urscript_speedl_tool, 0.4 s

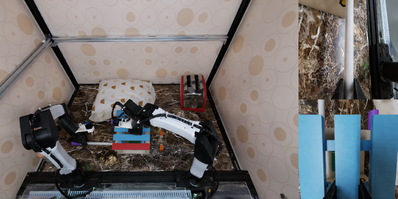R -92 689 369, -35 92 20, 1 -21 98, 32. L -365 779 328, 56 74 -37, -2 -44 -90, 14. Camera 866, 0 76 64, 100 0 0

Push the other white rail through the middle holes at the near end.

speedl(in_tool([0.000, 0.002, -0.001, 0.00, 0.00, 0.00]), a=5) # right
rq_move(197) # right
speedl(in_tool([0.008, 0.003, 0.004, 0.01, 0.02, -0.01]), a=5) # left
rq_move(223) # left
